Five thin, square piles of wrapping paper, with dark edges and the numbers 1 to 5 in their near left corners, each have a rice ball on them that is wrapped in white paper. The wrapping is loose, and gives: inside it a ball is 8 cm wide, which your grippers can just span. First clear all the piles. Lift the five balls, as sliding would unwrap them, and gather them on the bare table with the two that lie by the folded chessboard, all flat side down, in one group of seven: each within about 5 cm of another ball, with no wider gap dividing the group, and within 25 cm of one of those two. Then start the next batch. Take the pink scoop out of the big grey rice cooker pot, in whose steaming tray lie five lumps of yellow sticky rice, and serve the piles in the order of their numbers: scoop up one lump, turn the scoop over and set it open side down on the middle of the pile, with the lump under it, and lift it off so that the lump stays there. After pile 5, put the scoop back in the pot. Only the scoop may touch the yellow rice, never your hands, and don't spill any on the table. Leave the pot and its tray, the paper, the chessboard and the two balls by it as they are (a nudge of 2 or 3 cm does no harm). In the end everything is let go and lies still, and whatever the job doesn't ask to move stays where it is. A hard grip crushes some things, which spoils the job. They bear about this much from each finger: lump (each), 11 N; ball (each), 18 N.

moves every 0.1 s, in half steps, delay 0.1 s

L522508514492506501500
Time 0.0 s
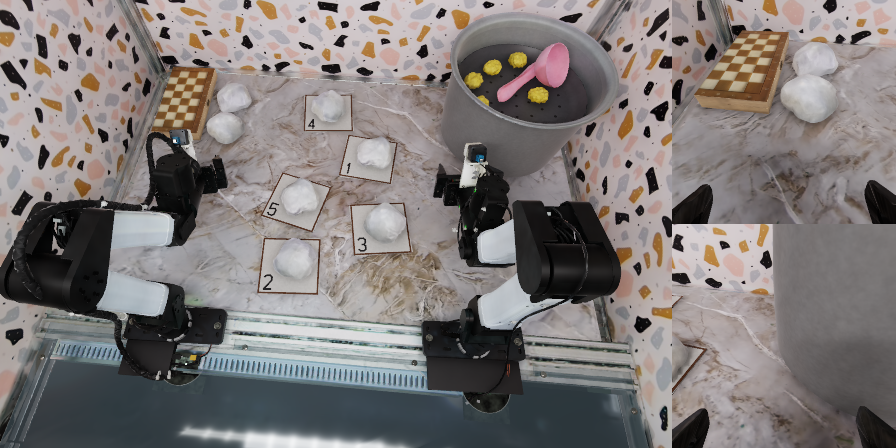C563 R570687384504526596600493498093 L420688387489541590599500512092

L541518530484512502500
L561516548482516502500
L572508559484518502500
L570504557486518501500
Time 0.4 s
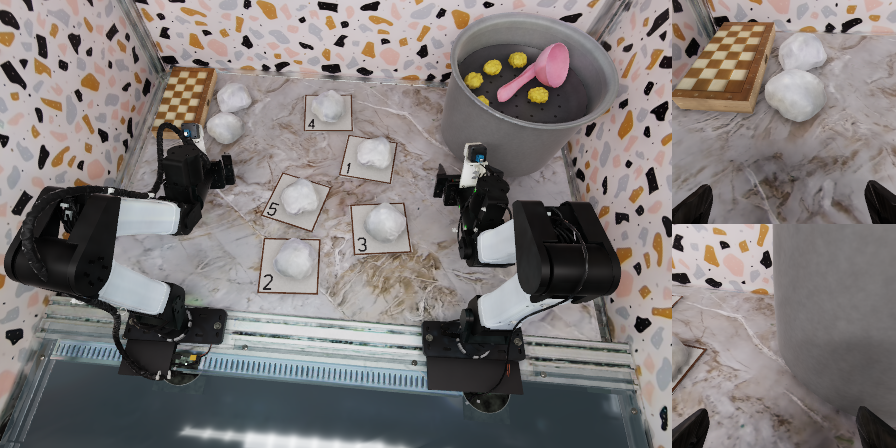C563 R570687384504526596600493498093 L426690392494547588600501507092

L570504555486518501500
L570508553486518501500
L572510553486518501500
L576512553486518501500
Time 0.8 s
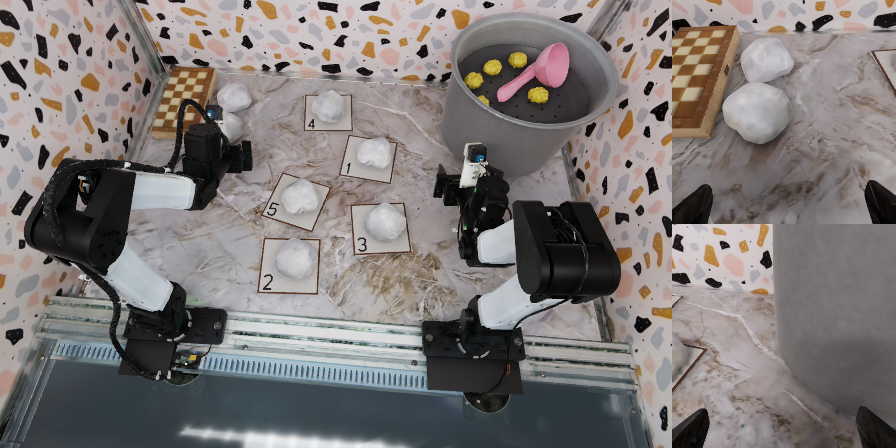C563 R570687384504526596600493498093 L437690402502552586600502497092

L576510553486520501500
L576510551486520503500
L573512549486520503500
L575514549486520503500
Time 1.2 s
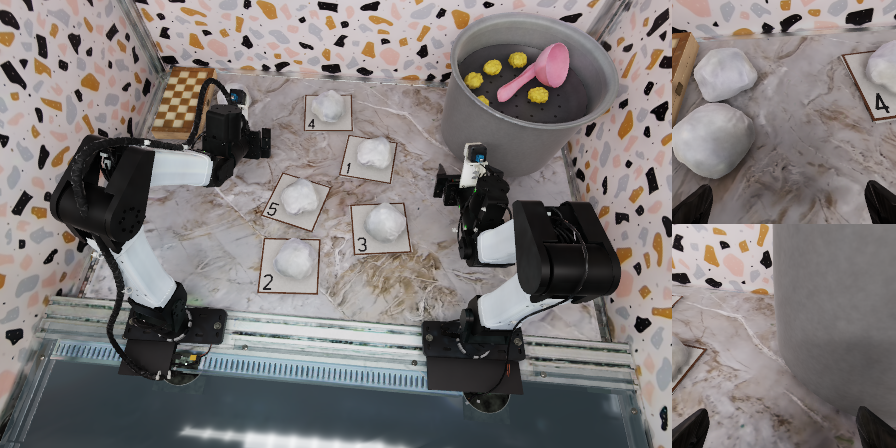C563 R570687384504526596600493498093 L448690411509556582599501488092

L575516547486520505500
L577516546486520505500
L577516544486520505500
L575518545484520506500
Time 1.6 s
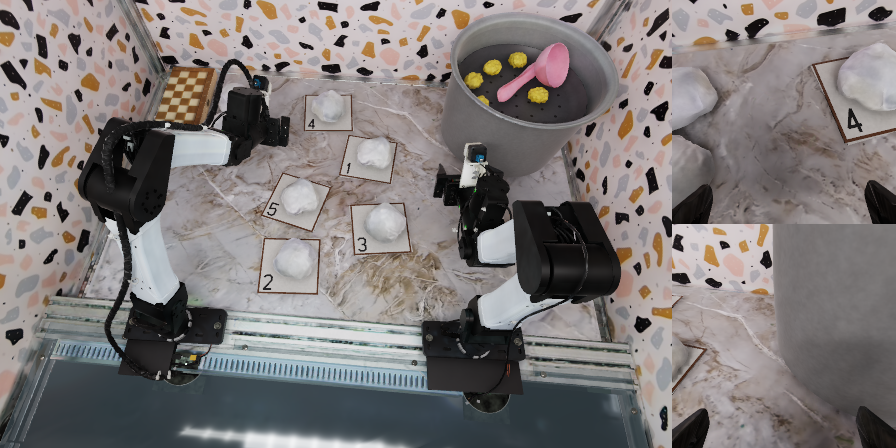C563 R570687384504526596600493498093 L460691420516560579598500479092

L577520542484522506500
L577522542484522506500
L576524538484522506500
L578526536486522505500
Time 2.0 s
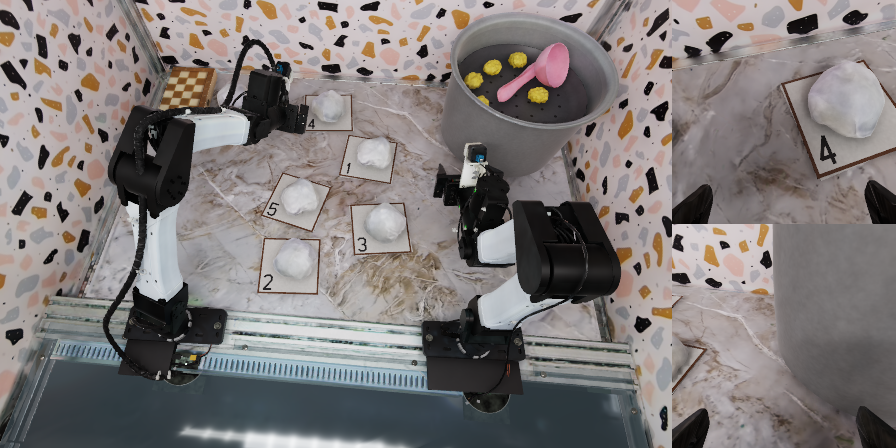C563 R570687384504526596600493498093 L471692429523563574596500471092

L576526534486522505500
L570524531488520505500
L548522517488516505500
L537518512492512505500
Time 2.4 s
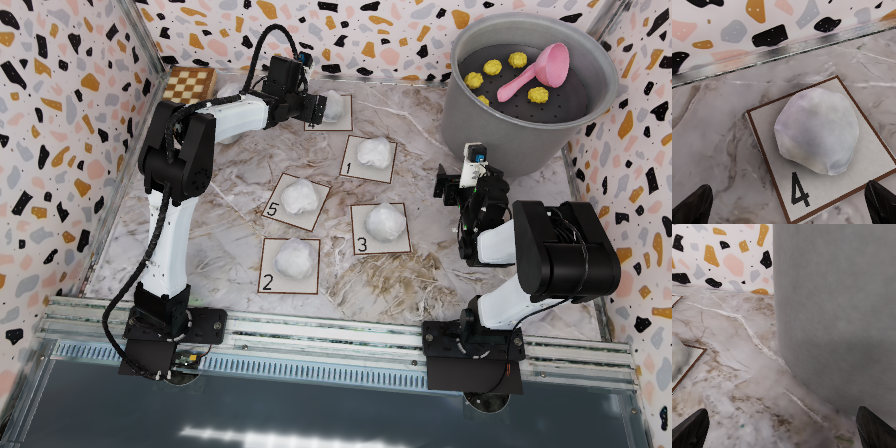C563 R570687384504526596600493498093 L483693437529566570593499462092

L533514513496510502500
L534508519500508502500
L534508517500508502500
L530508515500508502500
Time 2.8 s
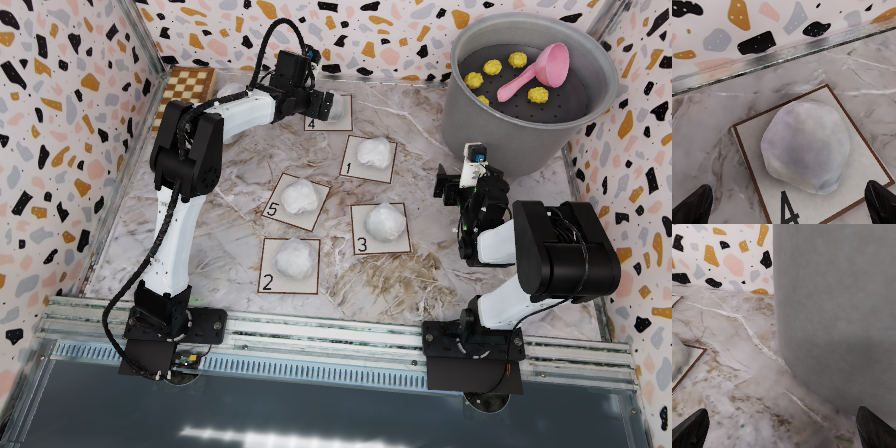C563 R570687384504526596600493498093 L487693440531566568591499460092

L526508513500508500500
L523508512500506500500
L523508510500506502500
L523508510500506502500
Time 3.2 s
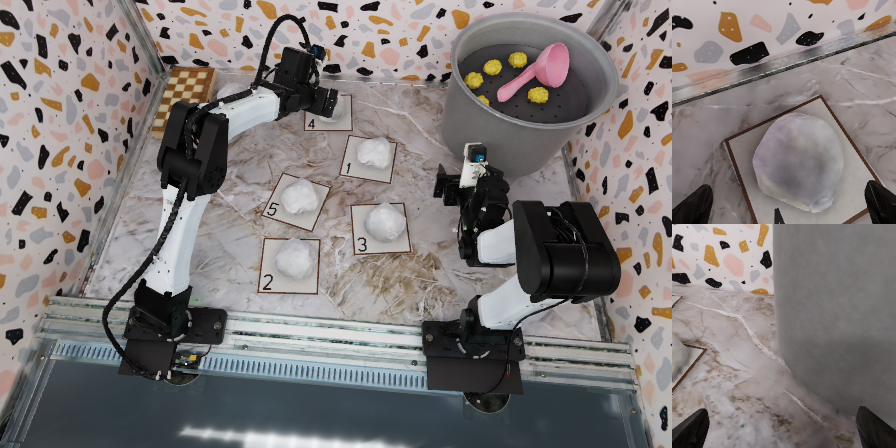C563 R570687384504526596600493498093 L490693442533565568591498458092

L521508508500506502500
L517510504
L512510503
L512512501
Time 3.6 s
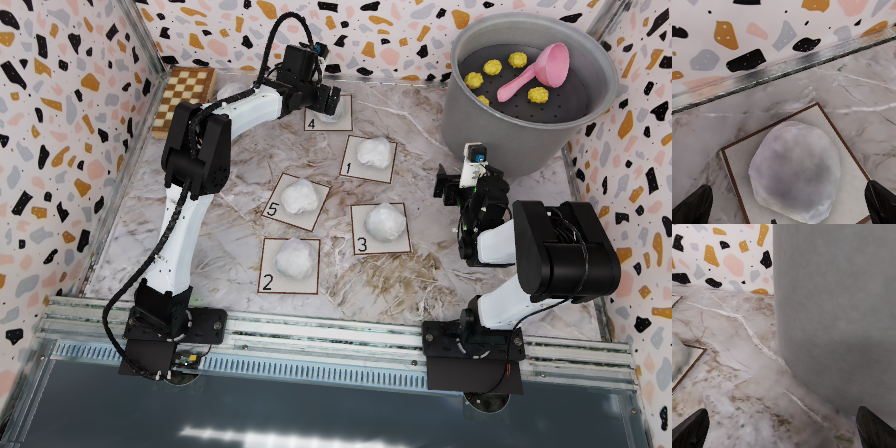C563 R570687384504526596600493498093 L491692443534565568590498457092

L510510501
L510510501
L510510499
L510510499
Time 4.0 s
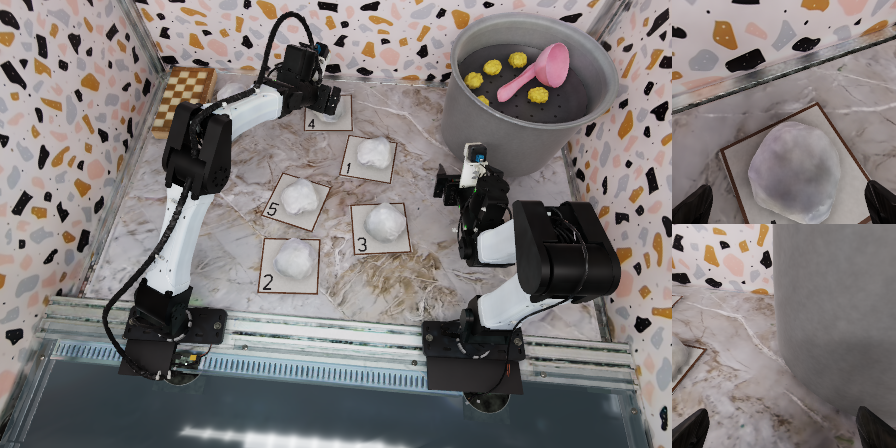C563 R570687384504526596600493498093 L491693444534565568590498457092

L508508497
L504502500
hold
L498496502
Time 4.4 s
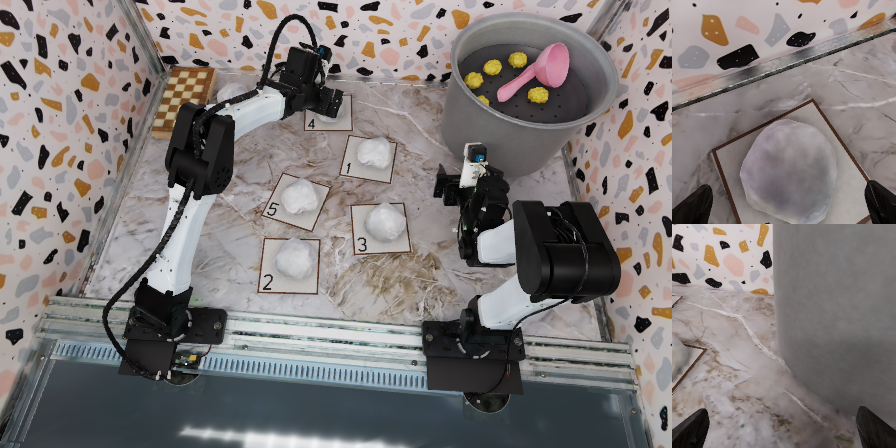C563 R570687384504526596600493498093 L493694443534566567589499455092

L498496502
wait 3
L505518510
L514536519504500498500
L516556520
L516570518
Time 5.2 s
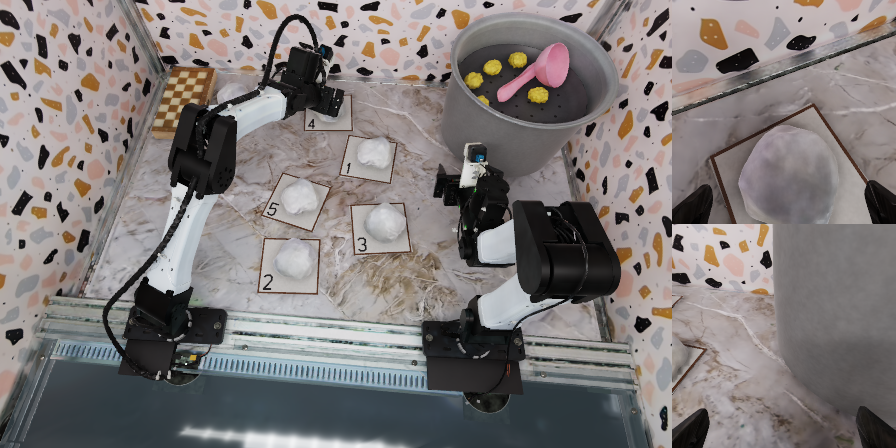C563 R570687384504526596600493498093 L494696445534565568589499455092

L514558515500500498500
L516540516
L514518515
L513508513506500495500
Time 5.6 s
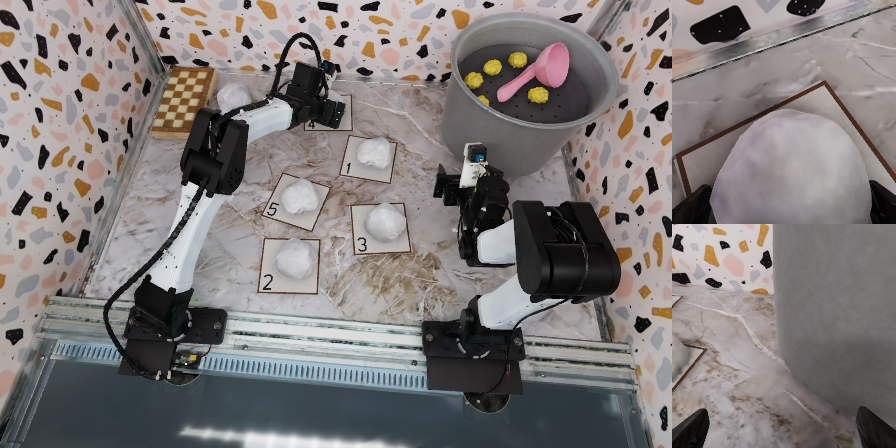C563 R570687384504526596600493498093 L494709446533568566589499455092

L511500509
L509498507
L509496505504500498495
L509496505504500498495
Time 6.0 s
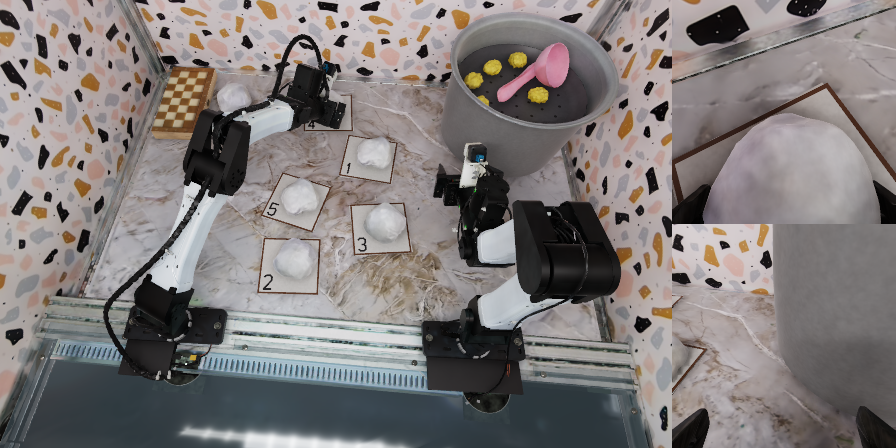C563 R570687384504526596600493498093 L495710447534567566589499455091

L508498503504500498495
L506500501502500498495
L506502499502500498495
L504502500500500498495
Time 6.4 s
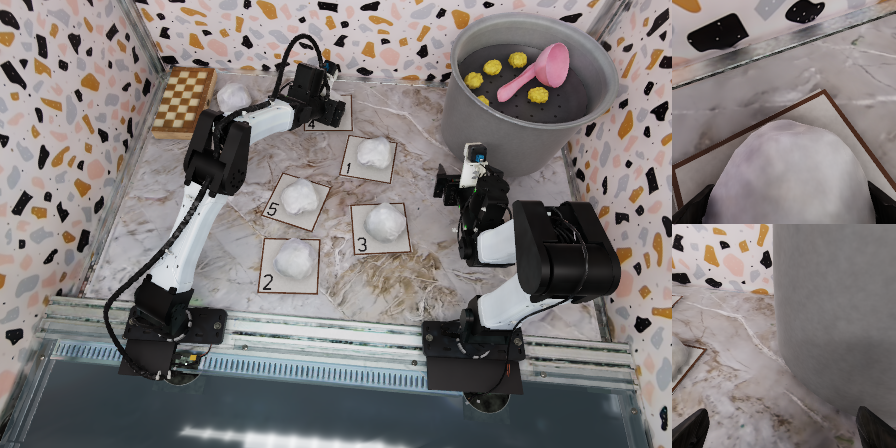C563 R570687384504526596600493498093 L496709448534566567589499455084

L500502500500500500495
L500504500500500500495
L498502500500500500495
L498502500500500500495
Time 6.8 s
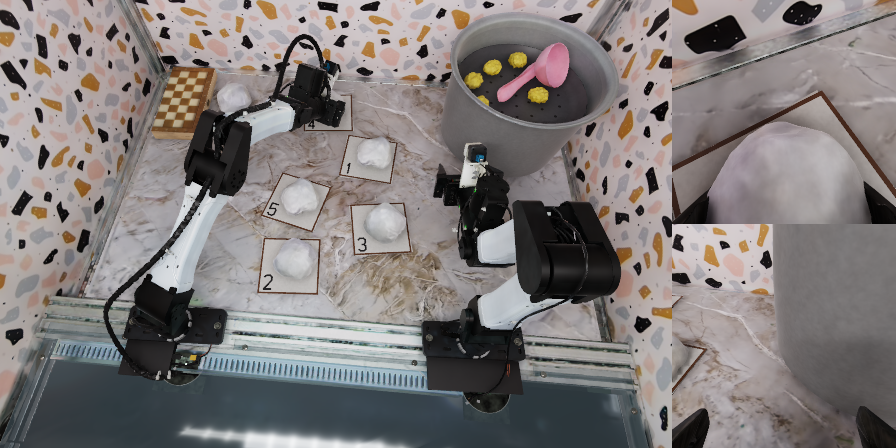C563 R570687384504526596600493498093 L496709448535565567589499455079

L498502500500500500495
L498502500500500500495
L498502500500500500495
L498502500500500500508
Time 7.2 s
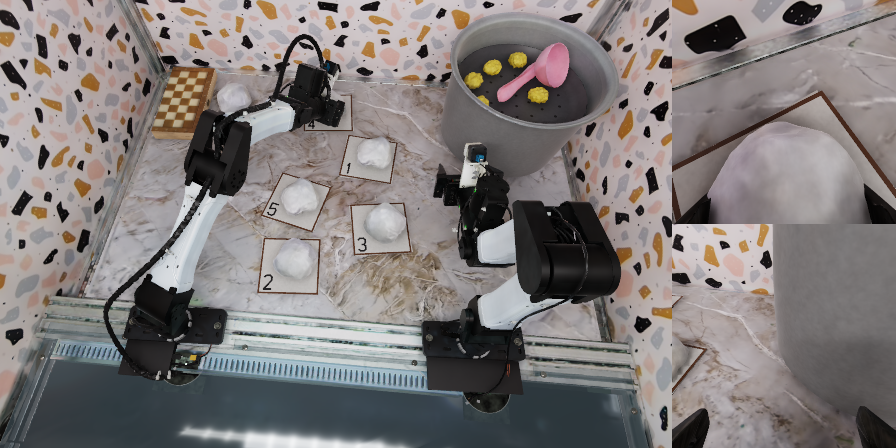C563 R570687384504526596600493498093 L496709448535565567589499455076

L495496492494500503500
L491490487490500505500
L490460485488500505500
L490432483488500505500
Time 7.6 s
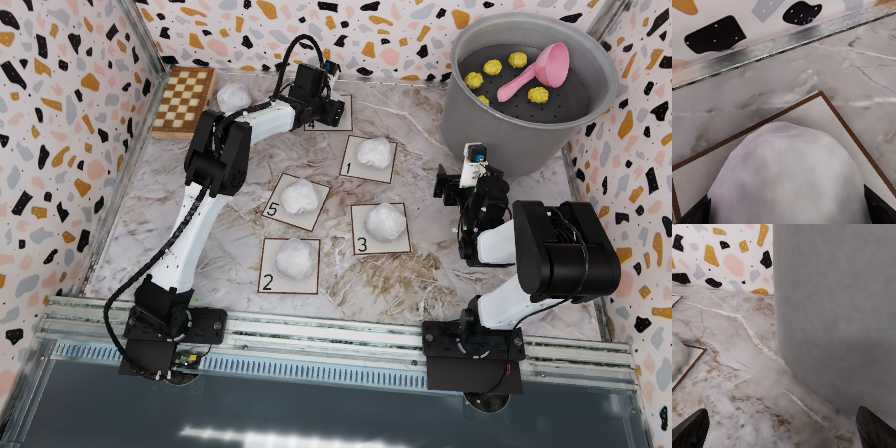C563 R570687384504526596600493498093 L496709448535566567589499455075

L495396492496500502500
L500358504506500497500
L503360510511500493500
L506364516517500490500
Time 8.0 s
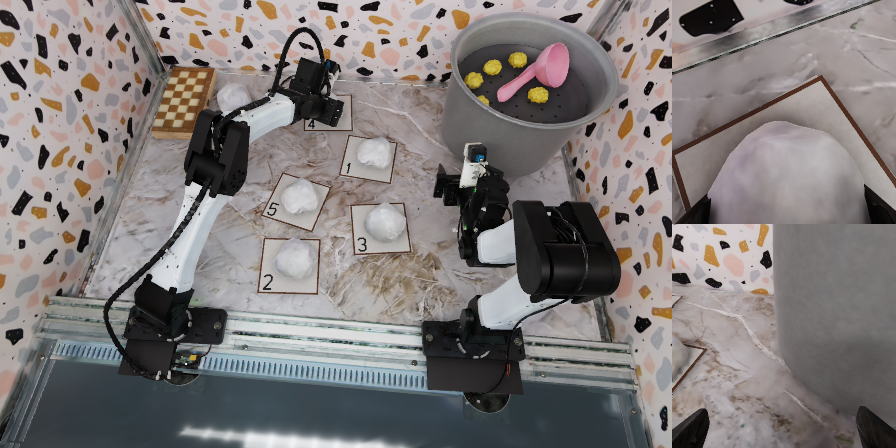C563 R570687384504526596600493498093 L495708445532573561589499455075

L508372517519498490500
L508370519521498490500
L508368523523498488500
L511366525525500487500
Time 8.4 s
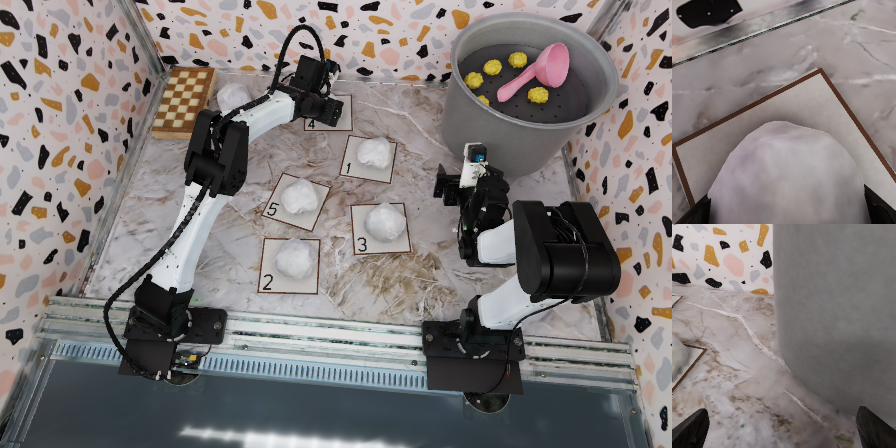C563 R570687384504526596600493498093 L494708444531575559589499455075

L510370523525500487500
L508384521521500488500
L506414516517500490500
L503456510510500495500
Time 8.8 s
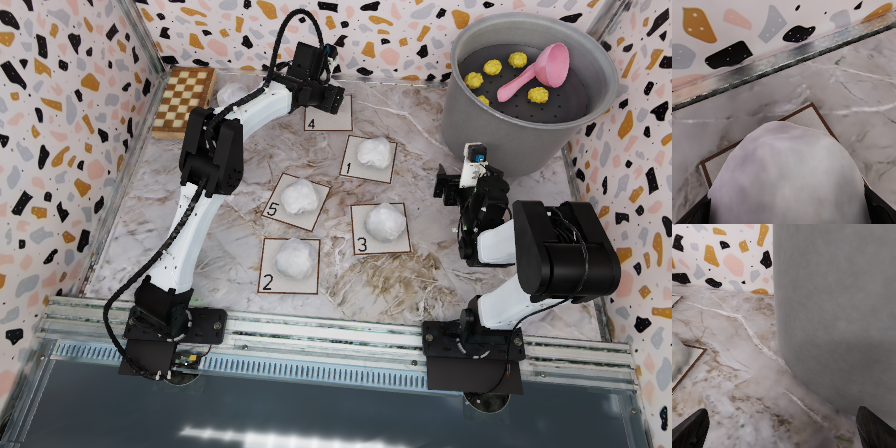C563 R570687384504526596600493498093 L496694447534568565589499455075

hold
L500530498
L498534496494500503500
L498534496494500503500
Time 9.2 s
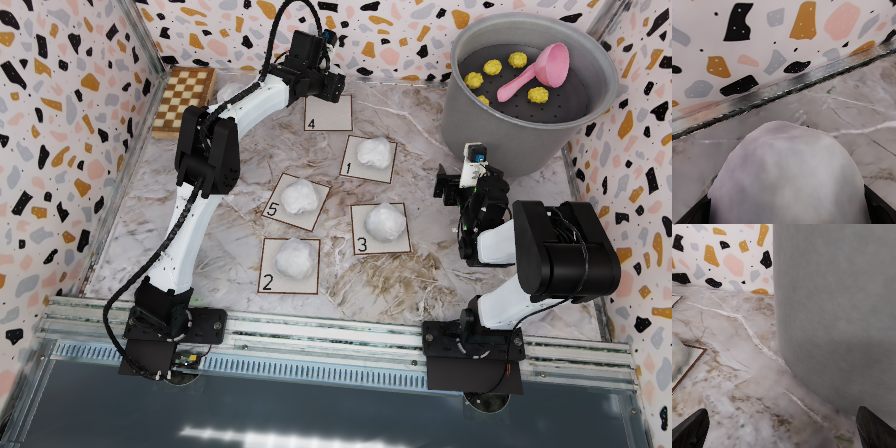C563 R570687384504526596600493498093 L496687448536564568589499455075

L498534496494500503500
L500532496494500503500
L500532496
L500530496
L498530498
L500524498
L500514498
hold
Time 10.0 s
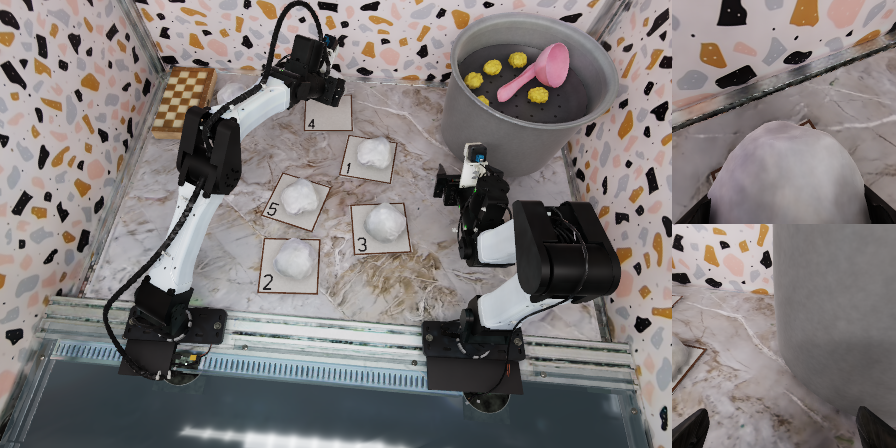C563 R570687384504526596600493498093 L496691448535566567589499455075

L500494500
L500492502
L500492500
L500492500
L500492500
L500492500
L500492500
L500492500
L500492500
L471488509504484498500
L441482516506468497500
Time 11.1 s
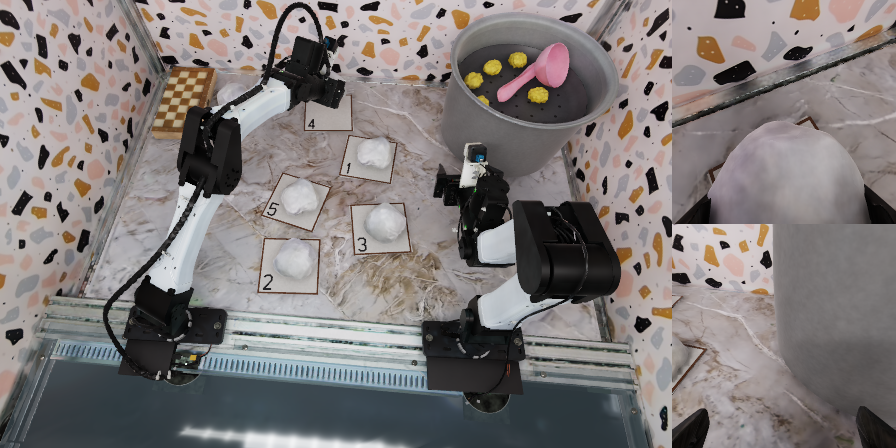C563 R570687384504526596600493498093 L496692447535566566589498455075

L447478513508470497500
L427456518510466497500
L414430523516462494500
L408420526517460494500
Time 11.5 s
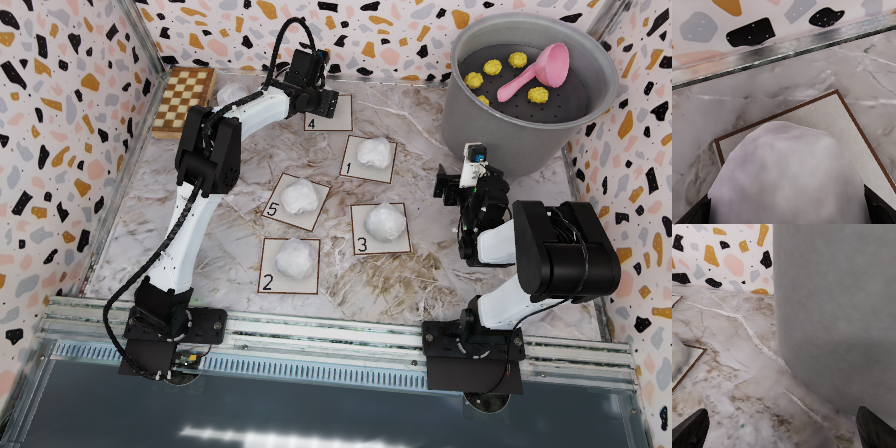C563 R570687384504526596600493498093 L489701445526571566594498465075

L398420527518456496500
L396430525516456496500
L401446516512458499500
L399452514512456499500
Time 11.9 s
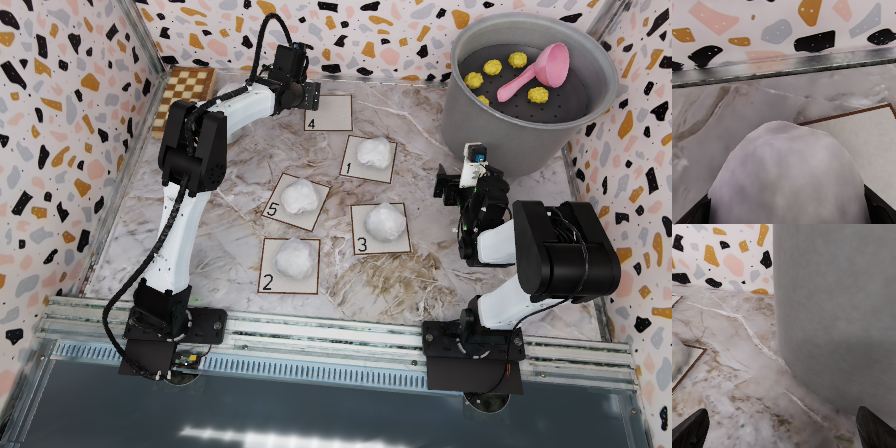C563 R570687384504526596600493498093 L476696447514569571599498483075

L397450517514456499500
L405446516514460499500
L415464519516466498500
L426486522518470498500
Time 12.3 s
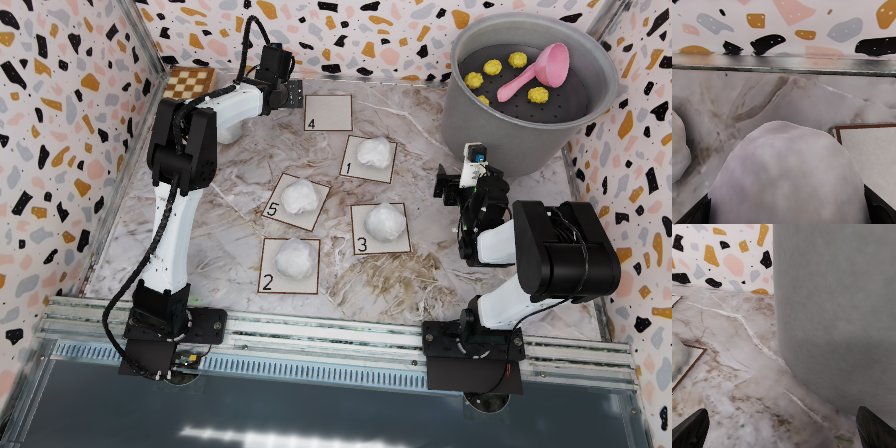C563 R570687384504526596600493498093 L463697448501568573600498501075

L447512515514480499500
L467524511512486501500
L481528510510490501500
L487520511508492503500
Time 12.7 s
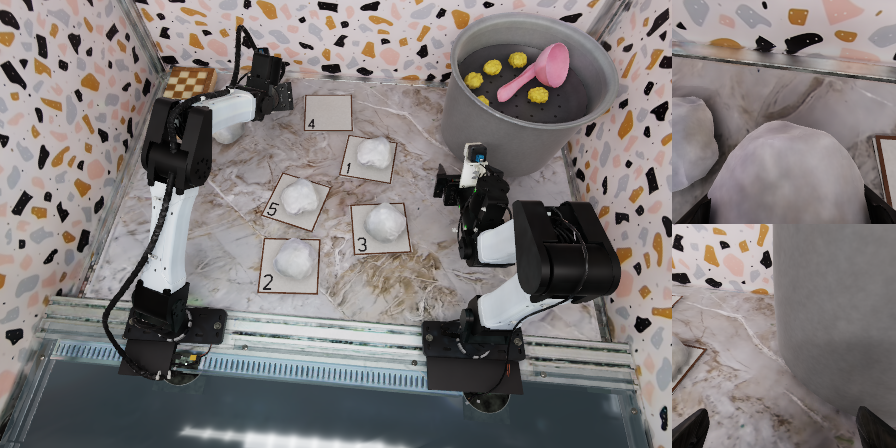C563 R570687384504526596600493498093 L457700449496566575600496508075

L487528507504492504500
L484538504501492506500
L484548500499494506500
L484552498497494508500
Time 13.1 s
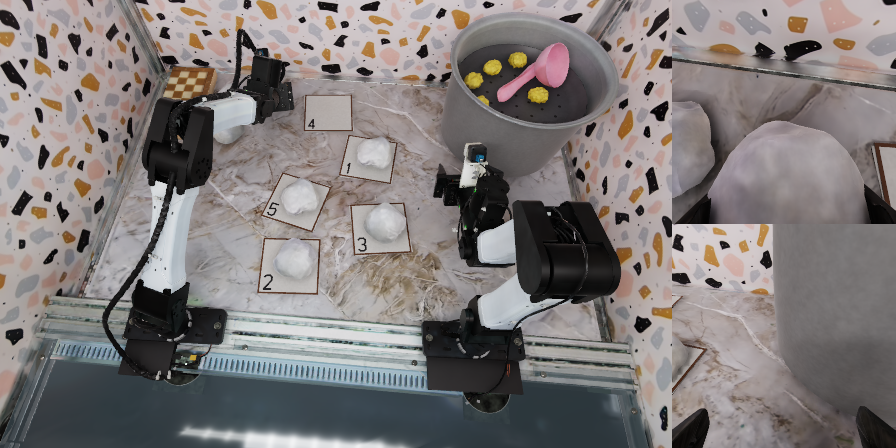C563 R570687384504526596600493498093 L457701450497564577599495509075

L484548498495494509500
L484538500497494506500
L484532500499494506500
L484532500499494506500
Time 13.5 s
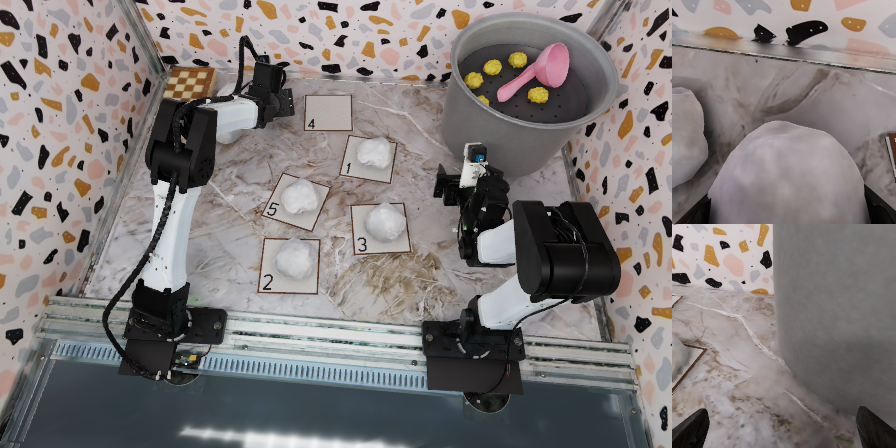C563 R570687384504526596600493498093 L457705449496565576600496509075

L484536498497494506500
L484536498497494506500
L484534498497494506500
L484530498497494506500
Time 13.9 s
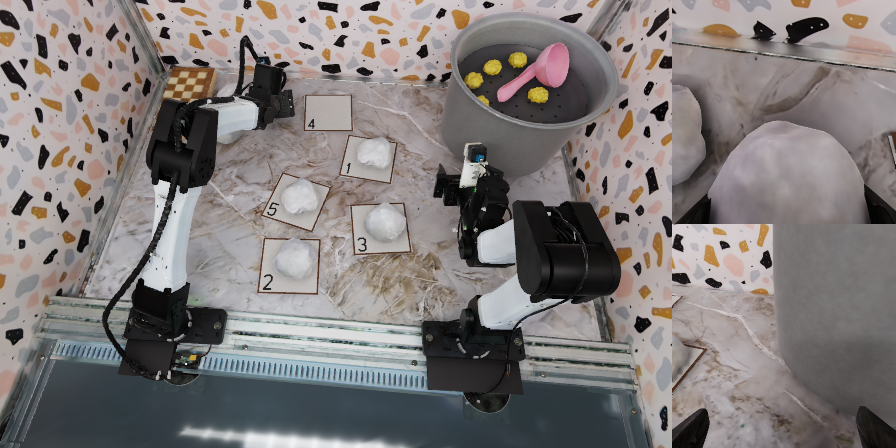C563 R570687384504526596600493498093 L457707449496565576600496509075

L484526500499494506516
L484524500499494506516
L486524497497494506510
L487534489491496507500
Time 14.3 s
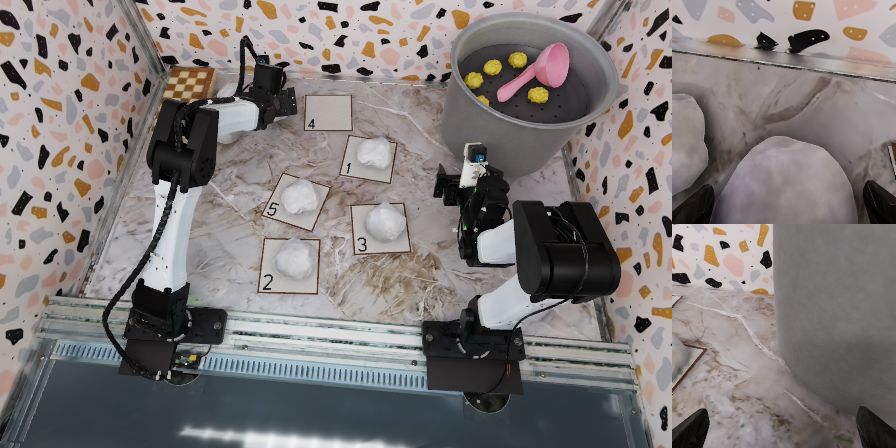C563 R570687384504526596600493498093 L456705451495562579599495510090

L490542483487498507500
L492538485486500505500
L495528486488502503500
L497516490492502503500
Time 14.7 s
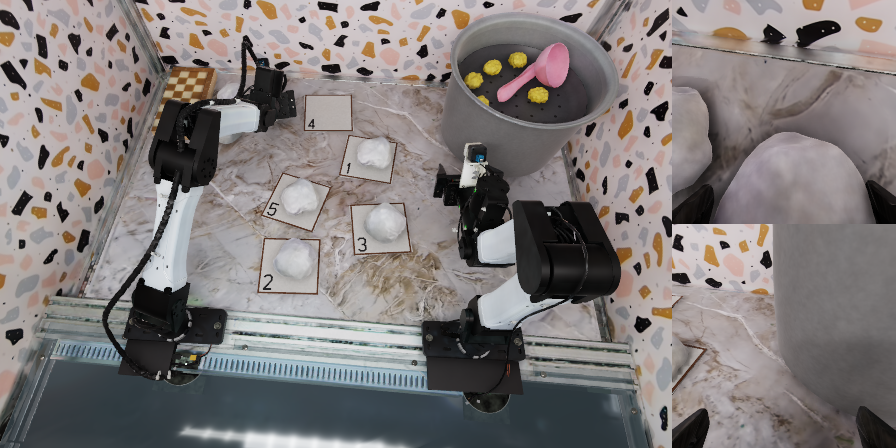C563 R570687384504526596600493498093 L455708451492563577599498512091

L497510492494502501500
L497508492
L499508492
L497506494
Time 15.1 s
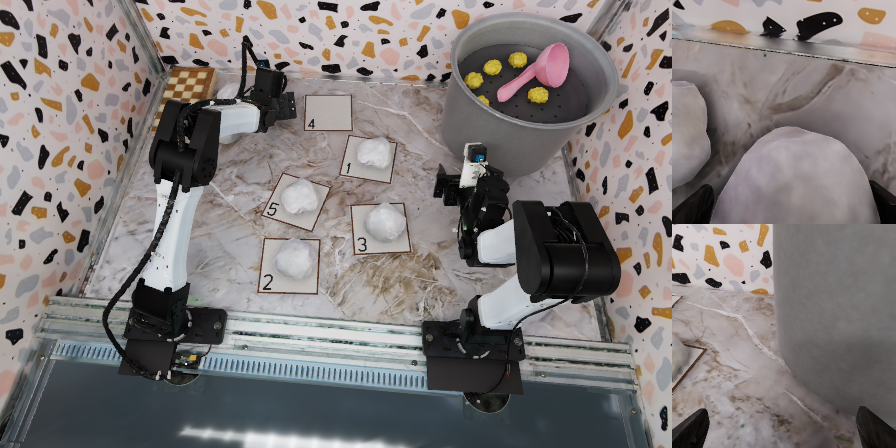C563 R570687384504526596600493498093 L455709450492564576599498512091

L498502496
hold
hold
hold
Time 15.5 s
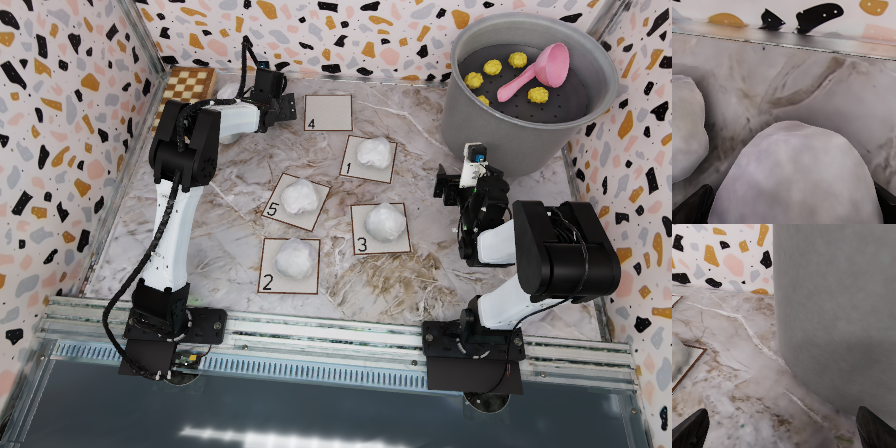C563 R570687384504526596600493498093 L455710449493565575599498511091

L495478488494498503500
L492456479490498505500
L499414474490502505500
L510370479496506504500
L538362480504514500500
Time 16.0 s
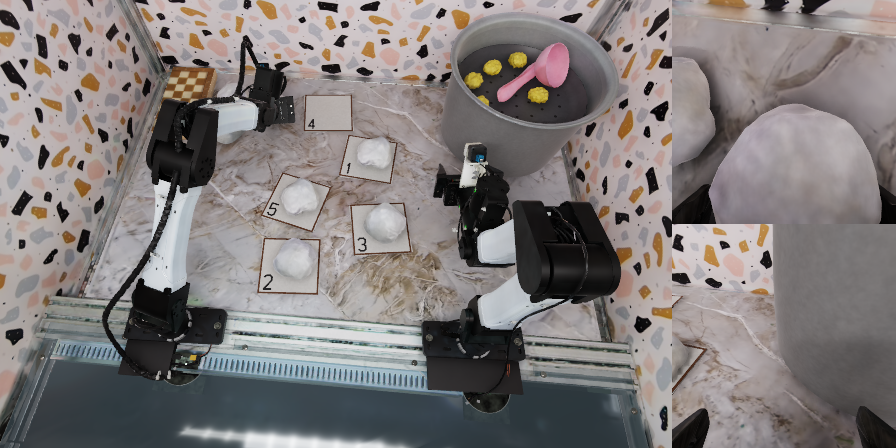C563 R570687384504526596600493498093 L454709445492571569599501511091

L567366483512524497500
L588384477514530497500
L607422465508536497500
L614448454502538498500
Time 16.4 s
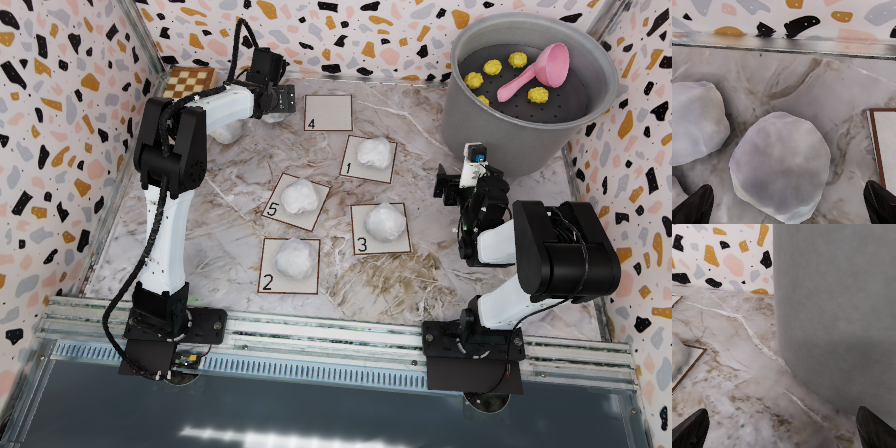C563 R570687384504526596600493498093 L458696442496571570600502503091

L609464449498538498500
L581464464502528498500
L579458464504528498500
L582452461504530496500
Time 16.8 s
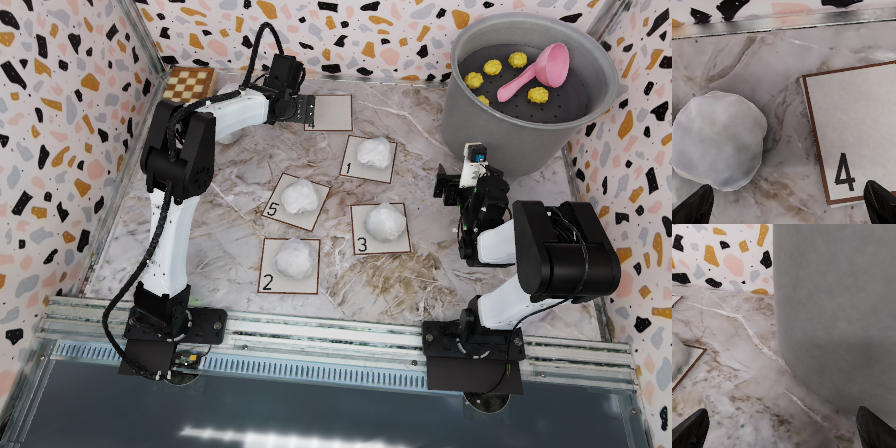C563 R570687384504526596600493498093 L471697434506575566599503488091

L594450456504534496500
L585448463506530495500
L588450461504530496500
L588452459502532496500
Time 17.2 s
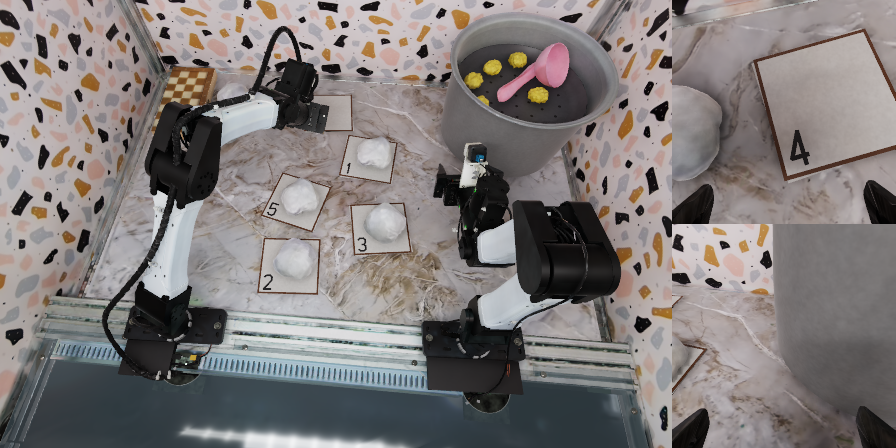C563 R570687384504526596600493498093 L481698428513578561597504475091

L596452454501534494500
L585446467505528493500
L591442466505530491500
L595442466505532491500
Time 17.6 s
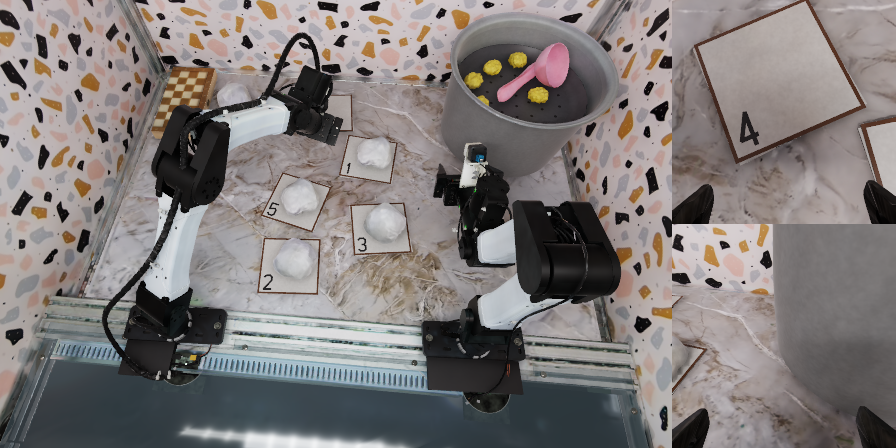C563 R570687384504526596600493498093 L490699420519582555593504463091

L603446461503534492500
L587454467503528494500
L589464463501530494500
L586476459500530496500
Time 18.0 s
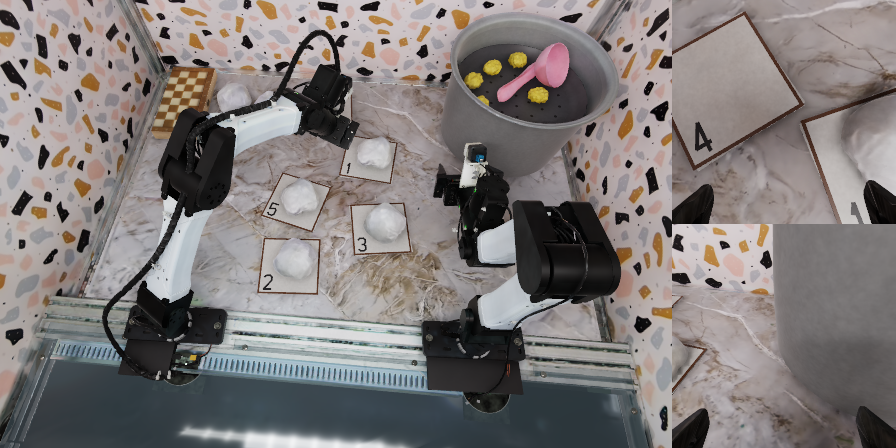C563 R570687384504526596600493498093 L501695415527582551587502451091

L588482457498532496500
L582488461498528496500
L577490466498524496500
L568488475502520496500
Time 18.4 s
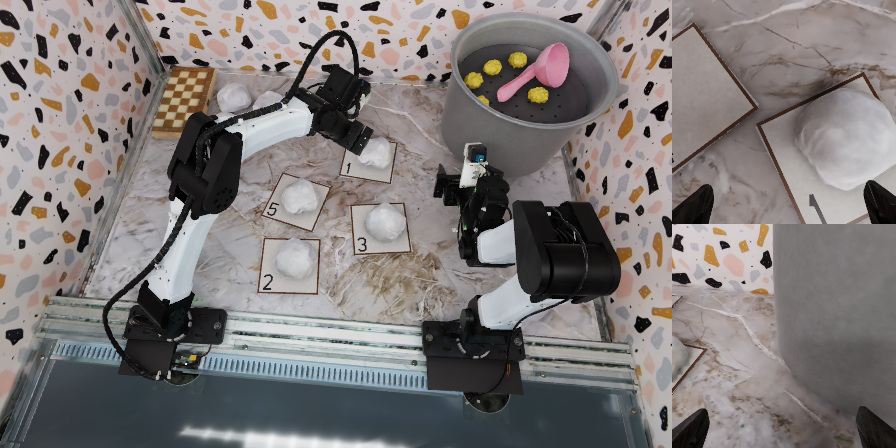C563 R570687384504526596600493498093 L510694409532583545581501441091

L561484484503516494500
L555482486503516494500
L553480488505514493500
L551480491505512493500
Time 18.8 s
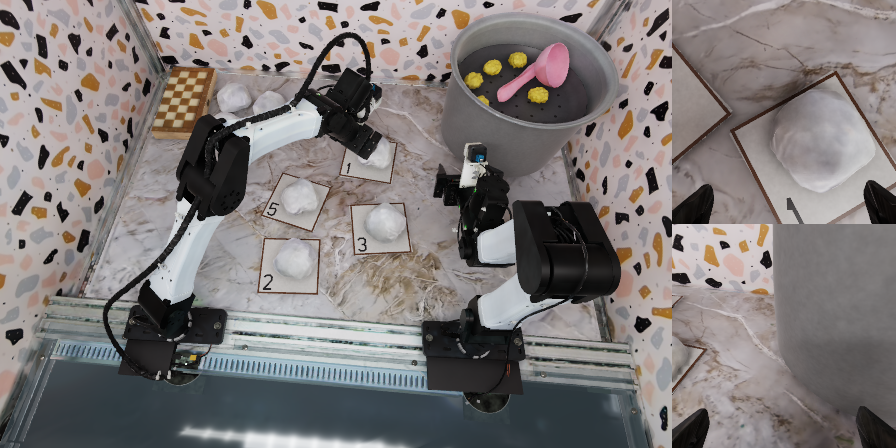C563 R570687384504526596600493498093 L515694407534584542577501437091

L549482489505512493500
L549482489503512494500
L547482489503512492500
L543482492505510491500
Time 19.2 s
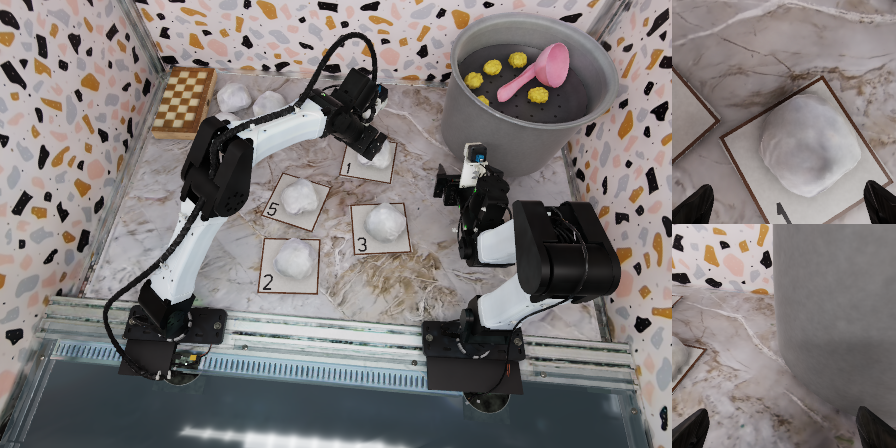C563 R570687384504526596600493498093 L518694406535584542576500435091

L537484492505508493500
L536484494505508493500
L534484495505508493500
L532484497505508493500
